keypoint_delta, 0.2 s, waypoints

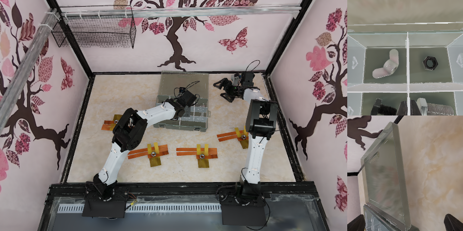R 244 916 743, -63 56 54, 57 80 -16, 85. L 24 937 624, 6 81 59, 99 1 -11, 2. Camera 995, -2 85 53, 100 2 0

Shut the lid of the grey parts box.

R483521552495419502452455532 L500500500495500501504500500
